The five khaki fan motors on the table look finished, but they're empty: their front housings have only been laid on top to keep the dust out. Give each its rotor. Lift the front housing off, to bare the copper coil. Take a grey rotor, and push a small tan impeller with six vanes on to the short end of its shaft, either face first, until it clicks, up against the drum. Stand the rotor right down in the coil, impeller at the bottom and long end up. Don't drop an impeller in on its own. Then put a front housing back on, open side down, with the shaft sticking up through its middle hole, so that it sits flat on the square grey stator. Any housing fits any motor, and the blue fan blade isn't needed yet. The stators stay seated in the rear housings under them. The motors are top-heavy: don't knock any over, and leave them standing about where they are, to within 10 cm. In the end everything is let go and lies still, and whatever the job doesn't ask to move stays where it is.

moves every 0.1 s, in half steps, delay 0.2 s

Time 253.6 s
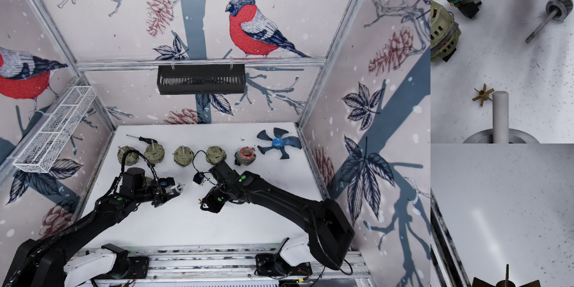C551 R487686325438579501547536581032 L460688342577552537528525407044

R504444511498512532500 L550486488505514497490
R508450509499512530500 L554486487505516497490
R507448511500512528500 L551484487505516497490
R494456508502508527500 L541484494504512495490
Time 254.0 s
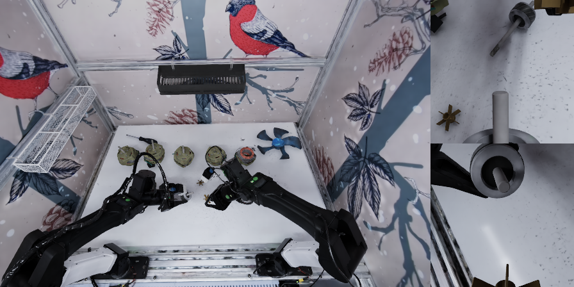C551 R491682327431573505550543575032 L468690336580554527517523404044

R484464508503508525500 L534486496504508495490
R481470508503506522500 L530488498504506495490
R481468508504506521500 L525488497504506495490
R478464508506502518490 L519488502
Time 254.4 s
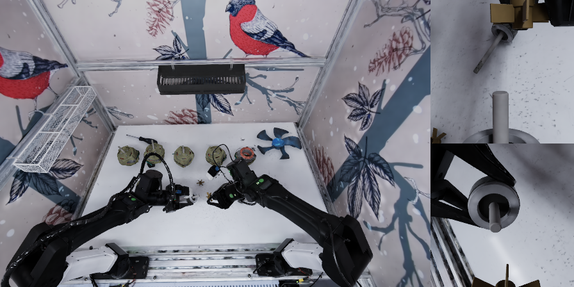C551 R492681328427568507552548571032 L474689334582553521510523403044

R475468506508500516490 L513486506
R473472505508500516504 L512486507
R473478505507500513500 L511488506
R478478503506500512500 L511488506
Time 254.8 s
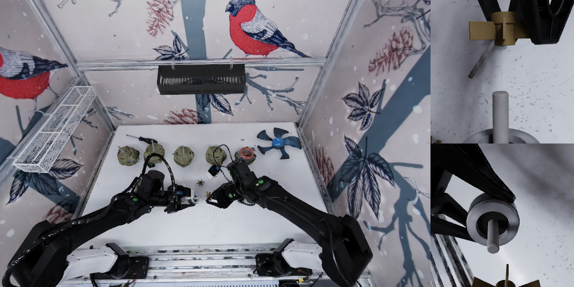C551 R491681329425566509552549570032 L475690333582553520508523403044

R482478504504500511500 L512488504
R486478504505500509490 L510490503
R488478506505500509490 L508492503
R489478504505500509504 L502496504
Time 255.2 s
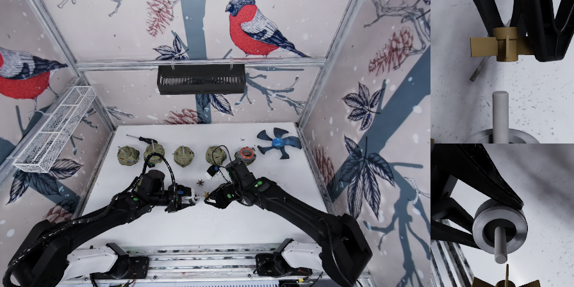C551 R490681329424565509551550570032 L476689333583552520508524403044

R489478504505500509500
R490480503504500508500
R492484501503500505490
R494488498502498504504
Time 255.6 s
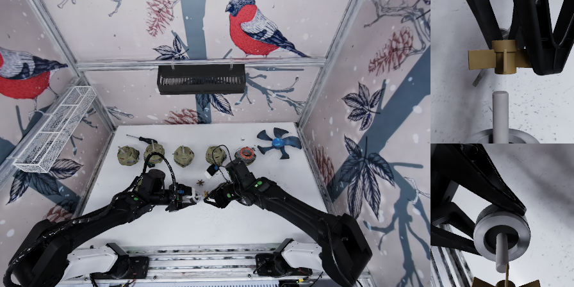C551 R489680329423563510550550571032 L477688334583551520508525403044

R497490498
R500492500
R500492500502500501490
R500492500
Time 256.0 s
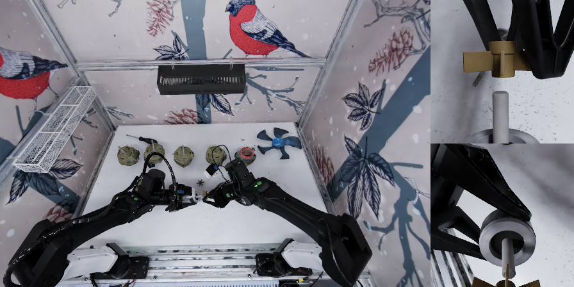C551 R488680329422562510549551571032 L477688334583551520508525403044

R502494501502500501504
R500496503
hold
hold
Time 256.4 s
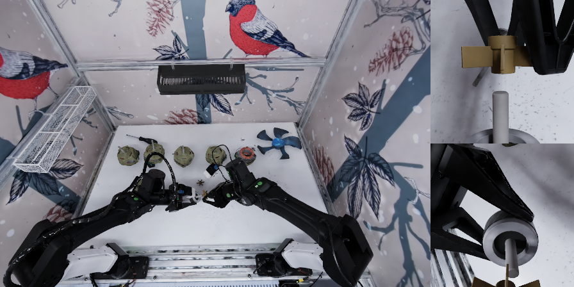C551 R488679329422562510549551571032 L477688334583551520508525403044

R499504504500500500490
R499510507500500500504
R499510507
R493514505
R489520504498500499490
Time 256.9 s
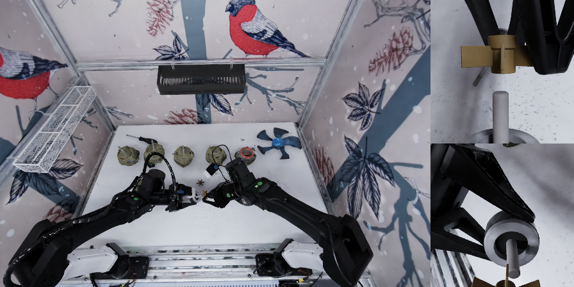C551 R488678329421561510548551571032 L477688334583551520508525403044

R489522504
R495522503498502496504
R497520500
R498520499
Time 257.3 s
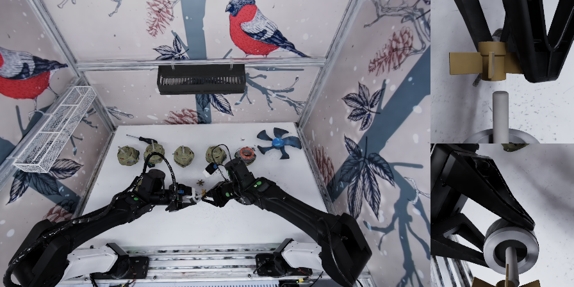C551 R487678330421560511548550572032 L477688334583551520508525403044

R500520500
R502520501
R502520501
R502516501
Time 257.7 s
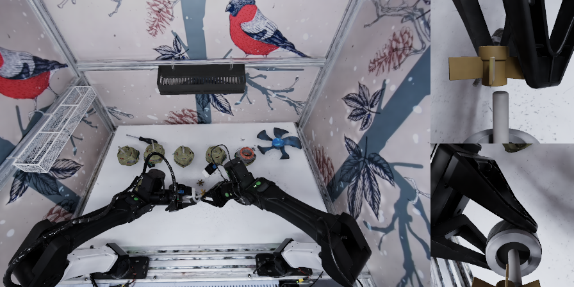C551 R486679330421560511548550572032 L477688334583551520508525403044

R502510501
R500504500500500500490
hold
R500500500500498500504
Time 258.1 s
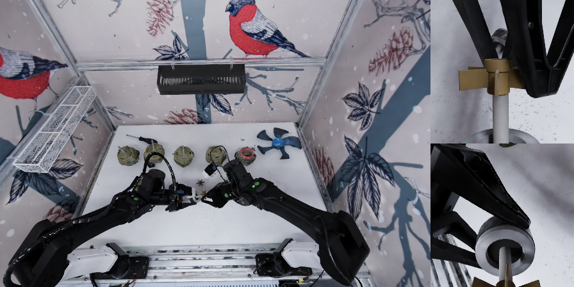C551 R487681330422562511549550571032 L477688334583551520508525403044

hold
hold
hold
R500496500
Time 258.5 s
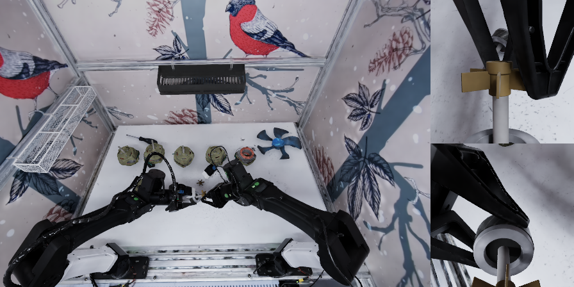C551 R487681330422562510550550571032 L477688334583551520508525403044

R500496500502498501490
R497500500500498503504
R493504499
R489508501
R485512503
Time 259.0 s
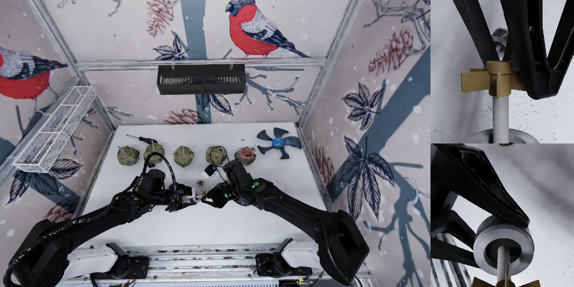C551 R487681330422562510549550571032 L477688334583551520508525403044

R484512500500500500490
R484512500
R485512503500502500504
R485512503
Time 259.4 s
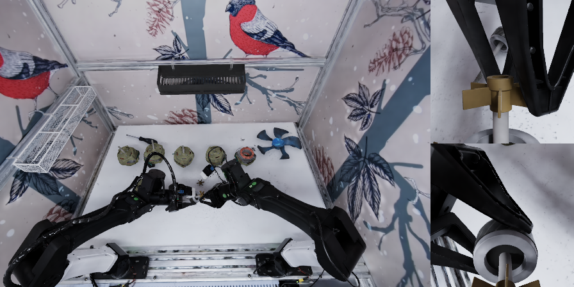C551 R485683330422562509548550572032 L477688334583552521509525404044

R485512503
R485512503
R486510504
R486510504
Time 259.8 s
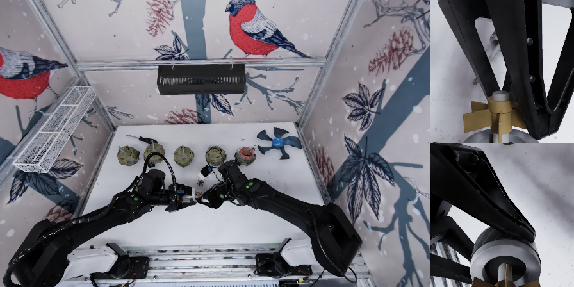C551 R483685330422562509548550572032 L477688334583552521509525403044

R485512503
R488510503
R492506504
R495504503 L503496500
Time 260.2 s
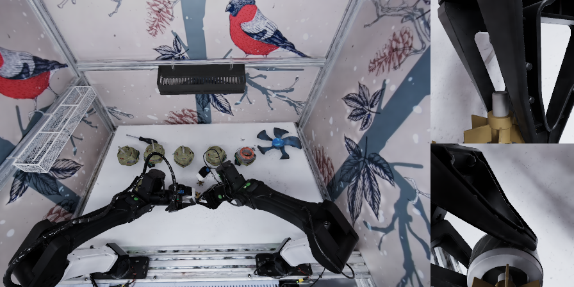C551 R481686331422562508548551572032 L476688334583552521509524403044

R495504503 L503496500
R496504502 L504496498
R496502502 L504496498
L505496497
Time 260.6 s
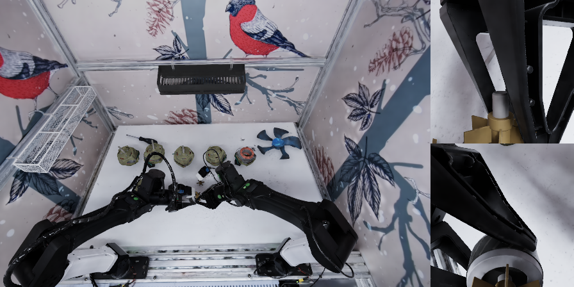C551 R481686331422562509549551571032 L476689334582553521509524403044

L505496497
L505496497
R500500500 L505496497
R504498501502500501500 L505494497
R507496501 L505496497
R510494500 L505496497
R508494499500500500514 L505494497
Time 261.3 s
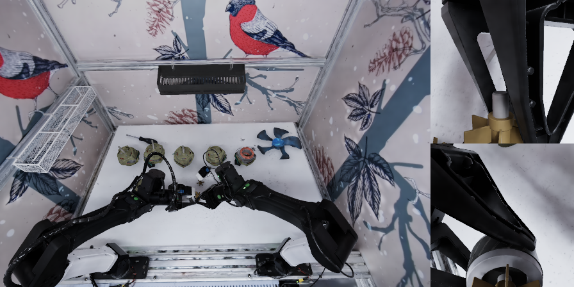C551 R480686331422562510549551571032 L476689334582553521510524403044

R507494501500500500511 L505494497
R508494499500500500506 L502496497
R507496501 L494504501
R509496502 L492508501496496505490
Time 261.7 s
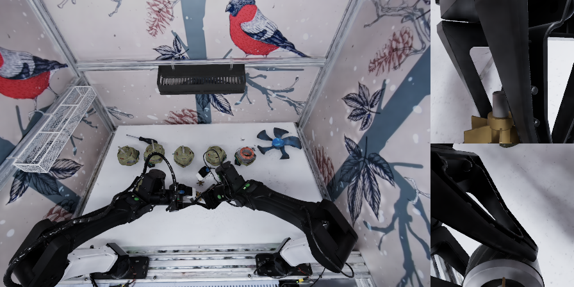C551 R480686331421561510548551571043 L478687334584551521508526404044

R510496503 L492508501496496505490
R509496502 L492506501496496505490
R507496498 L492506501
R515492497 L492508501499498507490
R522486497 L494508501501500511490
R537472496 L496506502508504519490
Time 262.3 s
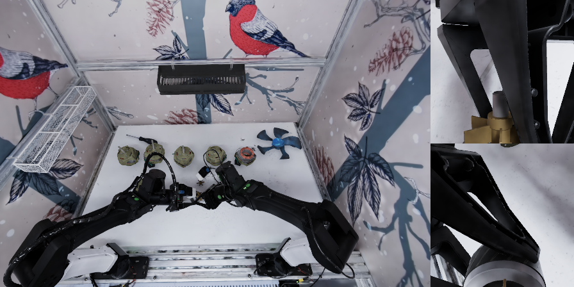C551 R481686331422561510548551571043 L478687334584550520508526404044

R546460490 L501502506516506525490
R550442491501488493500 L502504507525508533490
R546426493503480490500 L498514506527510539490
R529438492503478490500 L491522508521506537490
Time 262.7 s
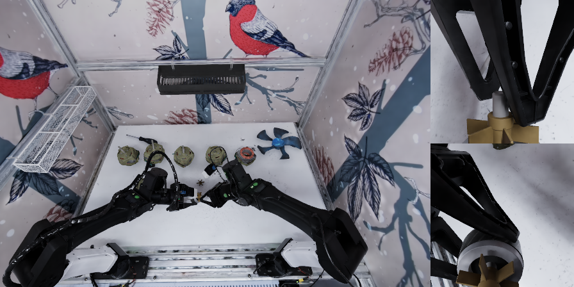C551 R487682332423562513551549571042 L479686333582554519503529404044

R528444487500472484500 L487526513520504539490
R532448482497468478500 L487528513522504540490
R531442489497466478500 L489528511520504539490
R535444492497466475500 L489526511522506540490
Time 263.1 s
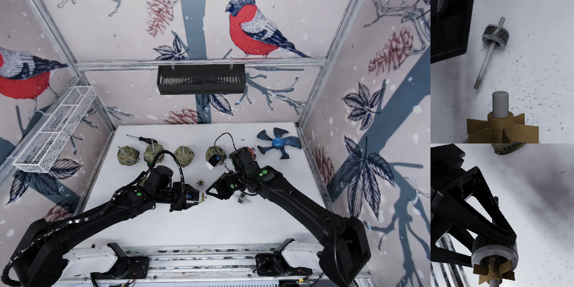C551 R493669334426566511549542577042 L480685333576562520492539408044

R537450486494464472500 L487524513523506541490
R535456482494464472500 L487524513523506541490
R536454483494466472490 L487522513527508544490
R538456484494466469490 L487524513530508549490
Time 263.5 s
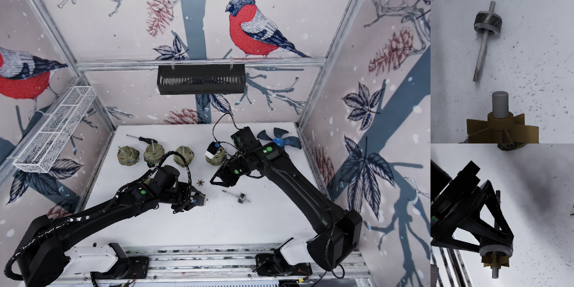C551 R497656338432573506541532585042 L481686332567570522481546413044

R524480486491474475494 L486524514532510553490
R508506483489480481500 L485522516535510556490
R496530479486488486500 L481522518535510558490
R485528490486492492500 L477522520535508558490
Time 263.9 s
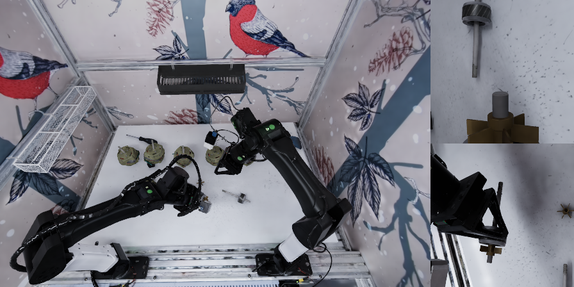C551 R500646339439579501533524591032 L483686332557578527466552422044

R476524499491494495500 L475522521537508560490
R470522502491496498500 L473520522538508558490
R469522506493498499500 L473518522540510559490
R467522510494500501500 L473514522540510559490
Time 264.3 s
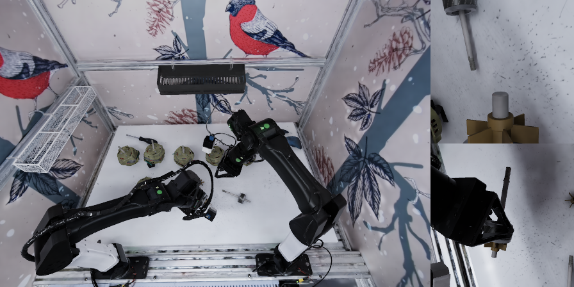C551 R499650338443582496531526592032 L485687332542584535449554433044

R466524511494500501500 L474512523540510559490
R463528511493502499500 L474510523541510561490
R463530511490502500500 L471508523541510561490
R463532511490502500500 L469506524543510562490
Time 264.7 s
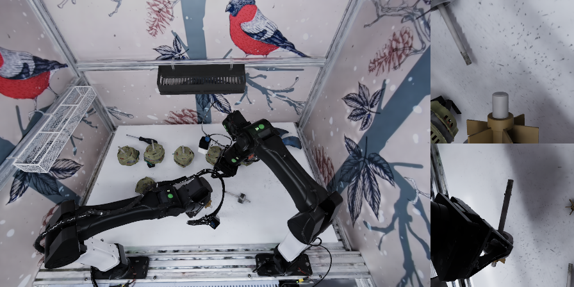C551 R496651339443582497529524593032 L486688331529585544432551447044

R464532510490502500500 L467504525543508562490
R464532510491502498500 L469502526544508563490
R464536507491502498500 L469500526543508559490
R466538504491502498500 L467496525539506554490
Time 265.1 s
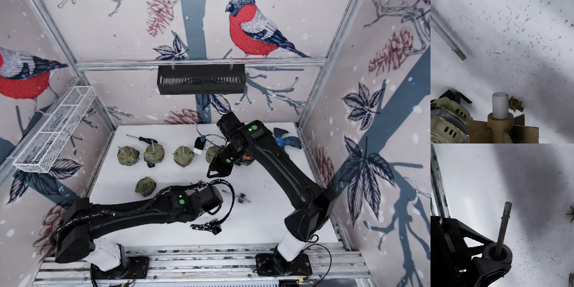C551 R492653340443582496529525592032 L487689331516582555418542461044

R470538502490502500500 L463494524534504547490
R472534503492502501500 L466492524532502543490
R476528504492502501500 L467492522527500537490
R478528503493502499500 L468494521527500537490
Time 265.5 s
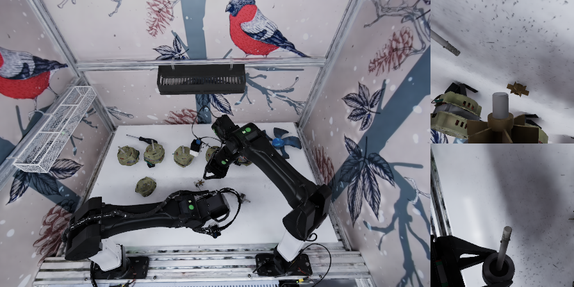C551 R489657341443582496529525592032 L488689332507577563410533470044

R477528500493500499500 L468494521527502537490
R477532497493500499500 L470494519527502539490
R478528498491500498500 L470494519527502537490
R483524499493502499500 L470494519527500537490
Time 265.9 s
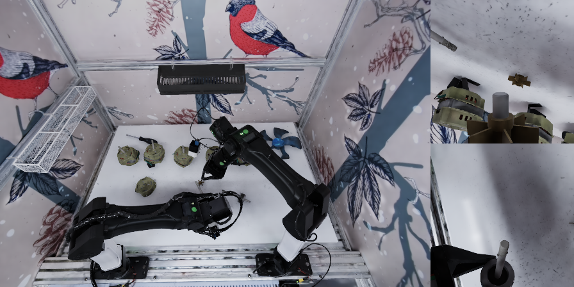C551 R487659341443582496529525592032 L488689332504574567408528474044

R484518500493502499500 L470492519527500537490
R487516500492502501500 L470494519525498533490
R488514499492500501500 L470492519522498530490
R488514496492500501500 L468490518520498526490
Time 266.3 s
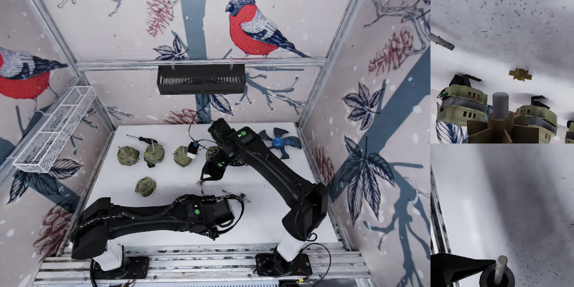C551 R487660341443582496530525592032 L488689332501571570405524478044

R488514496493500499500 L468492518520496526490
R491510495493500499500 L468492518519496525490
R494504495 L471492518518496522490
L478490515515498517490
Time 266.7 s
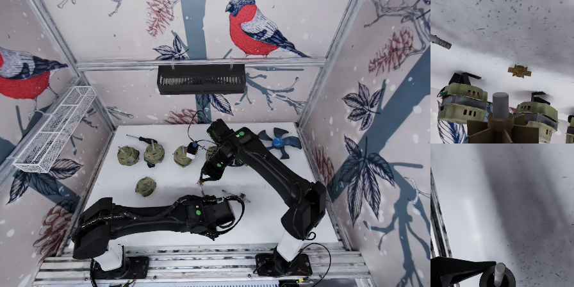C551 R486662341444583495530526592032 L487690332499570572405521479044

R500496497 L484486513514498511490
L490488510511498506490
L494492508508498503490
L496496505
